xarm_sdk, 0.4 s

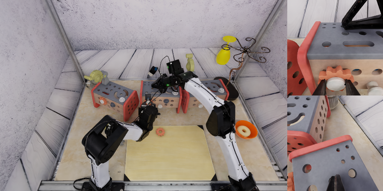R 518 59 179, 33 71 -62, 91 -42 1, 0. L 427 88 125, 97 -4 -26, -4 -100 -1, 26. Camera -125 94 848, 65 2 -76, 1 -100 -2
right.set_servo_cartesian([517.5, 58.9, 179.2, 179.5, -51.8, 65.8])
right.set_gripper_position(0)
left.set_servo_cartesian([427.1, 88.1, 125.2, -178.8, -75.0, -3.7])
left.set_gripper_position(235)

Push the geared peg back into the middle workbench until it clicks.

right.set_servo_cartesian([537.0, 43.1, 188.6, 177.0, -54.5, 58.4])
left.set_servo_cartesian([449.2, 86.7, 126.0, -178.9, -75.1, -2.3])
left.set_gripper_position(84)
